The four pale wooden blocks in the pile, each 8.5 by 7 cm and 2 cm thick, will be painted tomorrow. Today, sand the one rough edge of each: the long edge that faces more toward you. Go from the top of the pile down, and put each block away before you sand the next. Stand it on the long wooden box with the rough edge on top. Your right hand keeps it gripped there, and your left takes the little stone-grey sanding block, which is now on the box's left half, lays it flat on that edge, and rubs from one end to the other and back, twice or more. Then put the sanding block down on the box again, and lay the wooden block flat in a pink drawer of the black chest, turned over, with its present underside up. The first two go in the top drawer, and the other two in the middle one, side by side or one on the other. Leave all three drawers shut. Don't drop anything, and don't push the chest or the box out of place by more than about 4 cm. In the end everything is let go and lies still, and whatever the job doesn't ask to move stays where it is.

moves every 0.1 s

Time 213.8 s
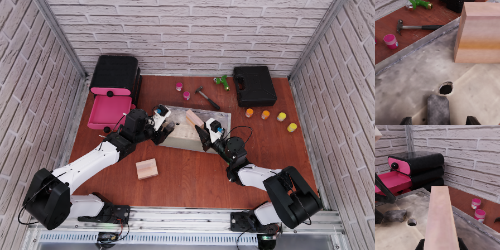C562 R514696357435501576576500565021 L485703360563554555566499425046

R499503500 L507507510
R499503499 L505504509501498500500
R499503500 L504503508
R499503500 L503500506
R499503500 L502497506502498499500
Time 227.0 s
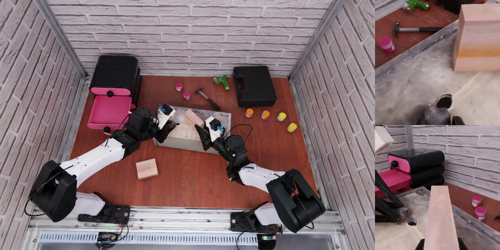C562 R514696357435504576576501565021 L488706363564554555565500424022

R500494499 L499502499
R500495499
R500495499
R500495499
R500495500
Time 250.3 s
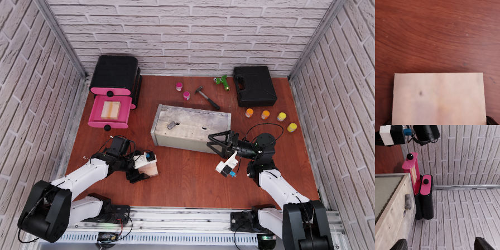C562 R522688334404500527501400501058 L460742325555582512524498403072

L497485490495501501490
L497474488494502501490
L500456490496506501490
L503444490496510500490
L505433490496513500490
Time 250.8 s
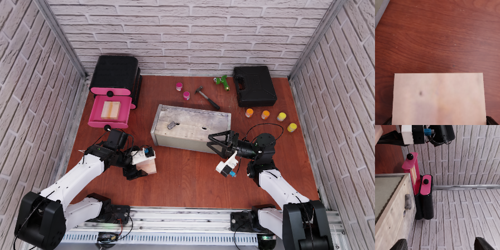C562 R522688334404500527501400501058 L460727325554584509520497402072

L506429489496514499490
L511428489495515499490
L515431491494515498490
L527439497494515499490
L535445503495514498490
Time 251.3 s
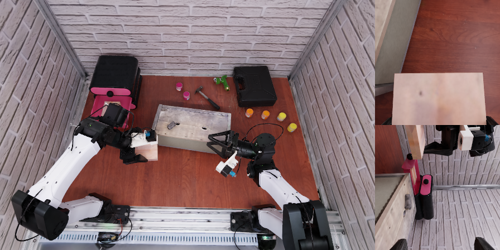C562 R522688334404500527501400501058 L466698330555583503504500400072

L547458508497515498490
L552468512497514498490
L556483513497514498490
L558492515497513499490
L556497515496512499490
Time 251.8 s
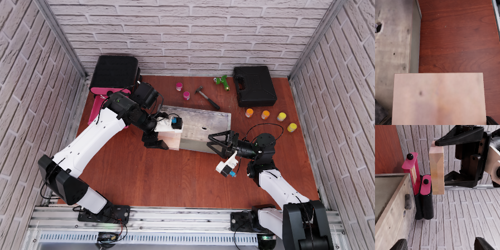C562 R522688334404500527501400501058 L489688337555583491484500401072

L555497515497512499490
L542496512498509498490
L531496507498507498490
R496500504500501500500 L515495500498505498490
R491499508500503500500 L508495496498503498490
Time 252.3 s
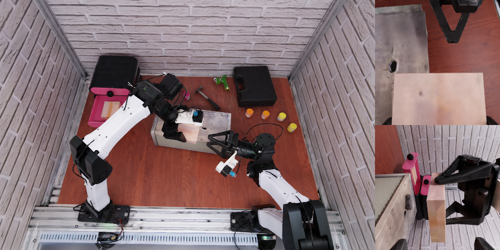C562 R522688334404500527501400502058 L503689344554583486476500403072

R481499511501503500500 L503496493498503498490
R474495514502504500500 L503496493498503498490
R471492515503503500500 L503496493498503498490
R472488515505503501500 L503496494498502498490
R480489513505503501500 L503496495498502498490
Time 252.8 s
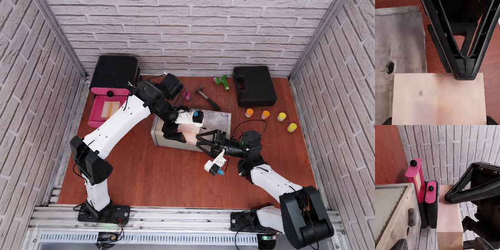C562 R511691335403502525499400506058 L504688343554583485475499403072

R486490510504502501500 L503497496
R494489509504503501500 L502498498
R497487508505502502500
R499488507505502502500
R499488506505502501500
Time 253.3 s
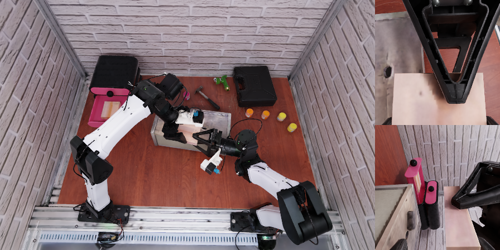C562 R509691336403502525499400505058 L504687342555582483473498404072

R499488505504502501500
R499488505504502501500
R499490504503501501500
R499493502
R500496500
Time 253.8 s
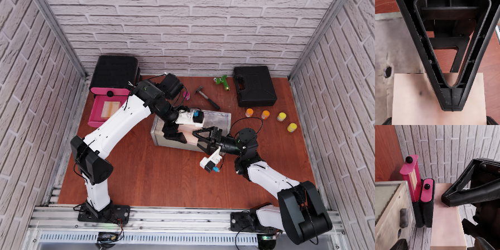C562 R508689338404501527500400503058 L504688342555582483473498404072

R500498499
hold
hold
hold
hold
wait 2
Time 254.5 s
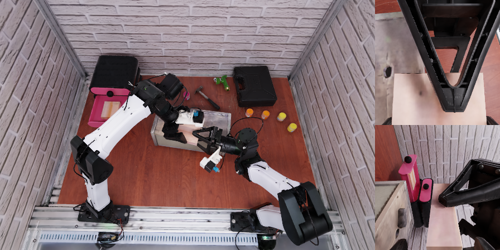C562 R508689338404501527500400502058 L504688342555582483473498404072

R500501500500500500460
R500501500500500500460
R500501500500500500467
R500502500499500500487
R500502500499500500488
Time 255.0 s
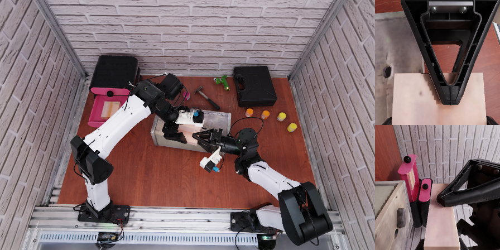C562 R508688338404500527500400501021 L504688342555582483473498404072

R500502500499500500488
L500500501501500500517
L500500501501500500517
L500500501501500500514
hold
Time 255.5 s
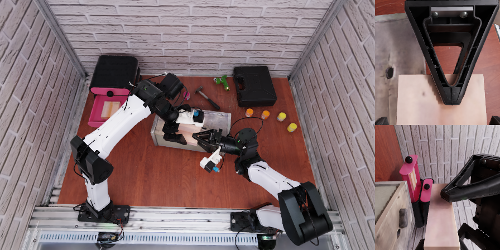C562 R508689338404501527500400503021 L505687342555582484473499404087

L499501499
L498502499
L495500499
L491498499499501500500
R500497500 L484493504500498499500
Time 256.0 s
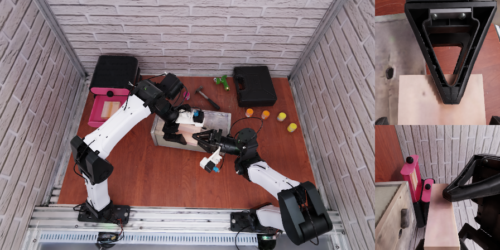C562 R508689338404501527500400503021 L504687342555582484473499404087

R500497500 L479488509501495497500
R501498505494503503490 L473485516503486492500
R501498510486507505490 L470484518504478488500
R502500516472512510490 L469485518506470484500
R502501521462516514490 L473485522507465481500
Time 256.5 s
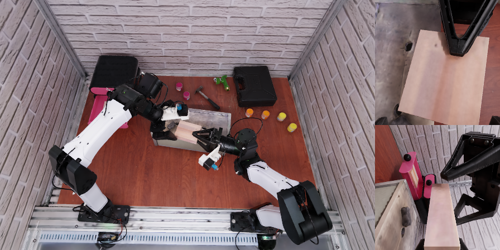C562 R508689340406500533506402518021 L492685347564577499495503400087

R504503524456518518490 L477491524507462480490
R505503526453520520490 L480495529508460479490
R507502526453520523490 L483504532508459479483
R508501525454521526490 L484508535508458480489
R510502524455521528490 L485510533507461482483
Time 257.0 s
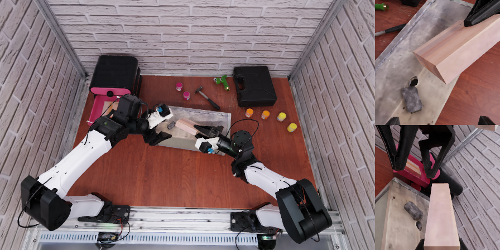C562 R509690348415502553537430561021 L484692350571563532539502408065

R511503523456521530490 L485510531507463483489
R512501522459521532490 L488509522506472488483
R513499521461521534490 L491509514505480492489
R512498518468518532490 L495499511505488495494
R511496515475516529490 L496495510505492497500
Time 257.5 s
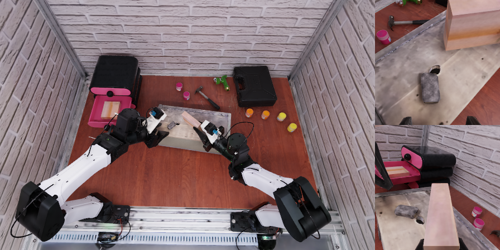C562 R512693354428506569567479571021 L481699354566557549560498420046

R508498510486511521490 L496492509505494498500
R504500506494507514490 L496493507504495499500
R502503503500504508490 L496495506503495499500
R501505502503502505490 L496495506503496499500
R501507501502501502490 L497496504503497499500
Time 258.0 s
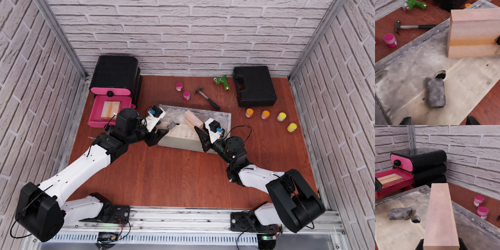C562 R513697356434503575575500566021 L480697356565554553563499423046

R501510501500500500490 L498498503
R501509500 L498501501
R501509500
R501508500
R501508500
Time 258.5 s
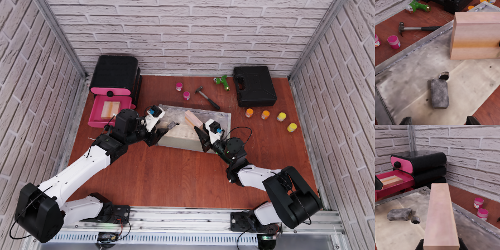C562 R513697356434501575575500566021 L480697356565553554564500424046

R501508500
R501508500
R501508500
R501508500
R501508500
R501508500
R501508500
R500507500
R500507500
R500507500
R500507500
R500507500
R500507500
R500507500
R500507500
R500506500
R500506500
R500506500
R500505500
R500505500
R500505500
R500505500
R500504500
R500504500
R500504500
R500504500
R500504500
R500504500
R500504500
R500504500 L502501504501498500500
R500504500 L504501507501497499500
R500504500 L508506511502496499500
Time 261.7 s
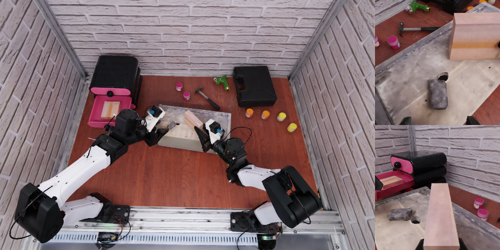C562 R513697356434501575575500566021 L480697356565553555564500424046

R500504500 L512512515502495499500
R500504500 L513516516501496500500
R500504500 L513516516500496500500
R500504500 L511510516501497500500
R500504500 L510507515502497500500
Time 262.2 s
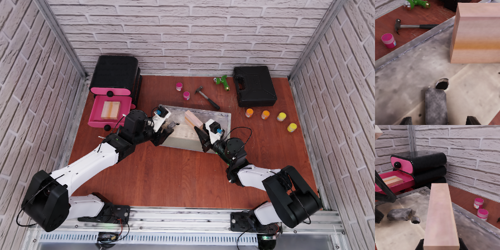C562 R513697356434501575575500566021 L485704359564554555565499424046

R500504500 L509505515502497500500
R500504500 L509503515502497499500
R500504500 L508501513
R500504500 L507499512502498499500
R500504500 L505495510
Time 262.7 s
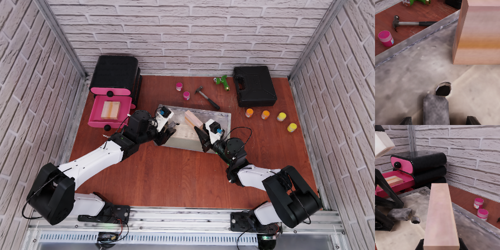C562 R513697356434501575575500566021 L487707361563555554566499425046

R500504500 L504494509
R500504500 L504494509
R500504500 L504494509
R500504500 L504494509
R500504500 L503495507
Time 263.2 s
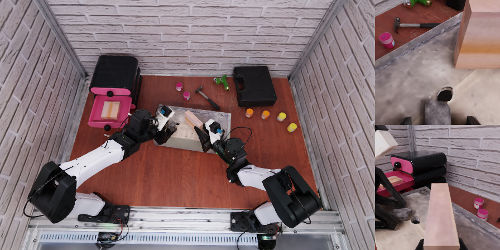C562 R513697356434501575575500566021 L487707362563555555566499425046

R500504500 L502496505
R500504500 L501497503
R500504500
R500504500
R500504500
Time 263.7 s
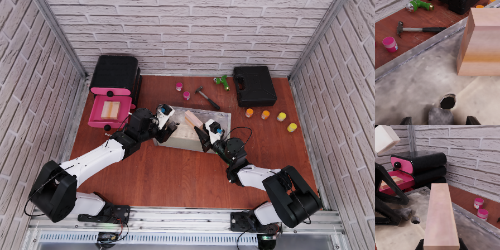C562 R513697356434501575575500566021 L488706363563553557567500426046

R500504500
R500504500
R500504500
R500504500 L500501499499500500461
R500504500 L500501499500500500461
R500504500 L500501499500500500481
R500504500 L499501499500500501486
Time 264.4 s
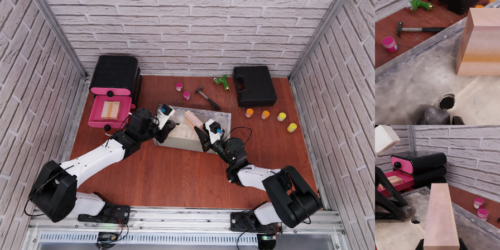C562 R513697356434501575575500566021 L488706363563553557567500426022

R500504500 L499501500500500501486
R500504500 L499501500500500500486
R500504500 L498500498498500501490
R500504500 L497499496497500502490
R500504500 L498488495496500503490
R500504500 L499476495496500503490
R500504500 L505458498498500502490
R500504500 L509448499
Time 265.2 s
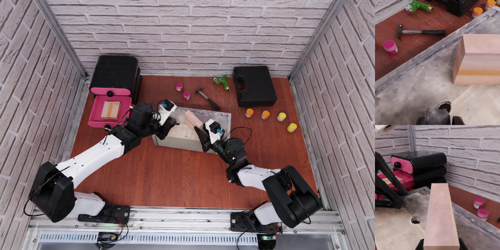C562 R513697356434501575575500566021 L490697364562556555567500426022

R500504500 L517449500500501500490
R500504500 L524459501500501500490
R500504500 L523482500498501501490
R500504500 L521500500496501502490
R500504500 L509508500496500503490
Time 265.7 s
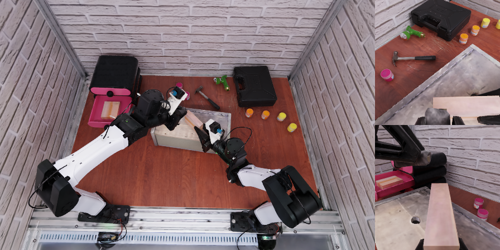C562 R513697356434501575575500566021 L500682364566552555564500423022

R500504500 L502506500497499502490
R500504500 L498501500
R500504500
R500504500
R500504500
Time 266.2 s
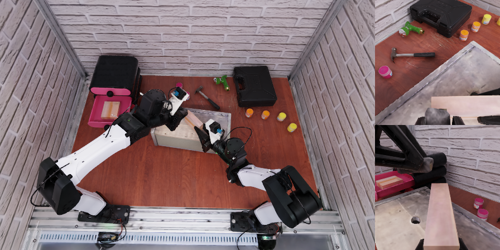C562 R513697356434501575575500566021 L501683364565554554564500423022

R500504500
R500504500
R500504500
R500504500
R500504500
R500504500
R500504500
R500504500 L504500505501500499490
R500504500 L507500509502500499490
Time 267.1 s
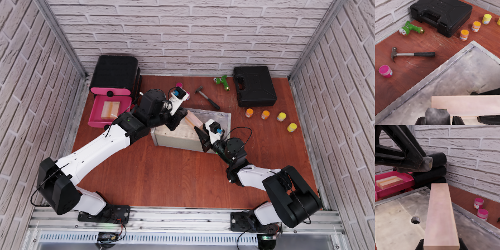C562 R513697356434501575575500566021 L501683365564554554565499424022

R500504500 L512505514
R500504500 L515510518502499498490
R500504500 L512514514
R500504500 L508516508
R500504500 L504513503501500499490
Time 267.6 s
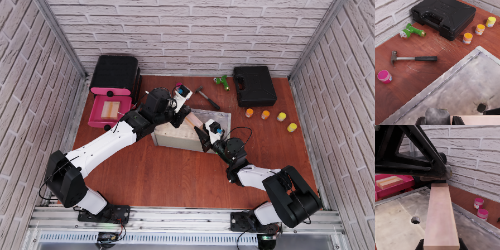C562 R513697356434501575575500566021 L504686369564553555565500424022

R500504500 L501516501
R500504500 L504516496499499501490
R500504500 L507515492
R500504500 L515513483499498501490
R500504500 L520511477
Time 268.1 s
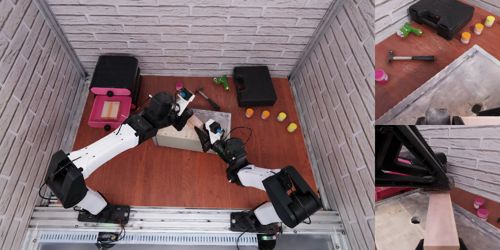C562 R513697356434501575575500566021 L506688367564553556566500425022

R500504500 L523510472
R500504500 L524511470
R500504500 L519511473499500501490
R500504500 L515511477498501501490
R500504500 L507511487
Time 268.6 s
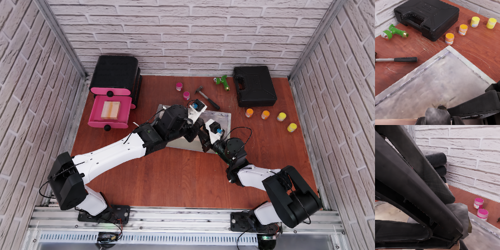C562 R513697356434501575575500566021 L516688356565552555565500424022

R500504500 L501511494
R500504500 L495511501499500502490
R500504500 L491511505499502502490
R500504500 L483511513499503502490
R500504500 L477511521499503502490
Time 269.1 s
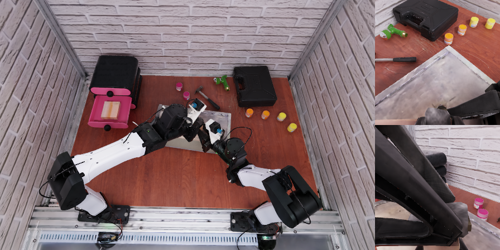C562 R513697356434501575575500566021 L515688358566552555565499424022

R500504500 L472511525499502502490
R500504500 L471511526499502502490
R500504500 L477511519499503502490
R500504500 L482511514499503502490
R500504500 L491511506499503502490
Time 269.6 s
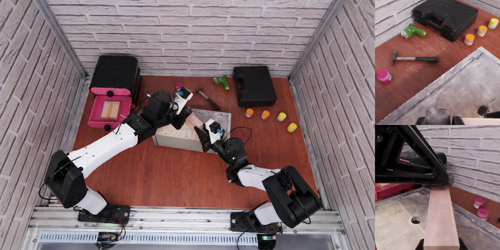C562 R513697356434501575575500566021 L504687369563552557567499426022

R500504500 L498511500499504502490
R500504500 L504511493499502502490
R500504500 L507510490499501502490
R500504500 L514511482498500502490
R500504500 L520511475498499502490
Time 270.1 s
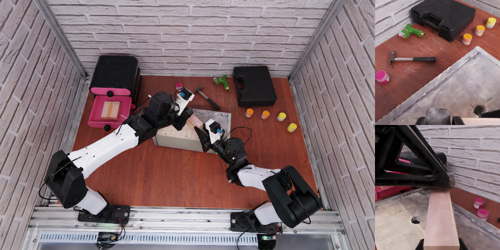C562 R513697356434501575575500566021 L507688367564552557566500425022

R500504500 L524511470
R500504500 L523511470
R500504500 L517510475499499502490
R500504500 L513511480499500502490
R500504500 L505511489
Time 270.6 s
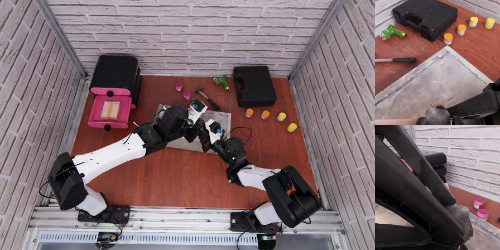C562 R513697356434501575575500566021 L517687355566552555564500423022

R500504500 L500511495
R500504500 L494511502499500502490
R500504500 L491511506499501502490
R500504500 L484510514499502502490
R500504500 L476510522499503502490
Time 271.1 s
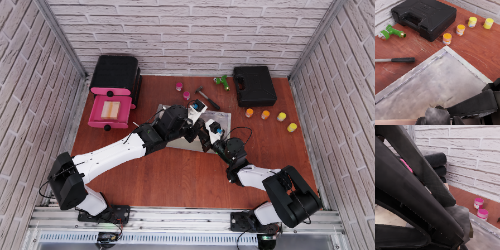C562 R513697356434501575575500566021 L516688357566552554564499423022

R500504500 L469510529
R500504500 L468511529499501503490
R500504500 L475511521499502503490
R500504500 L481510515499502502490
R500504500 L490510507499502502490
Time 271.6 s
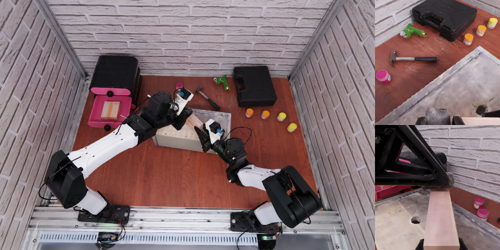C562 R513697356434501575575500566021 L505688368564552557567500426022

R500504500 L496510502498503502490
R500504500 L504510494498502502490
R500504500 L508510490498501502490
R500504500 L515510482
R500504500 L522510474498500502490
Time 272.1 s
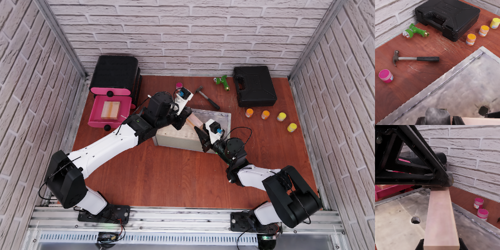C562 R513697356434501575575500566021 L506688367563552558568501426022

R500504500 L528510467
R500504500 L526510467
R500504500 L519511473498500501490
R500504500 L514510480498501501490
R500504500 L506510489
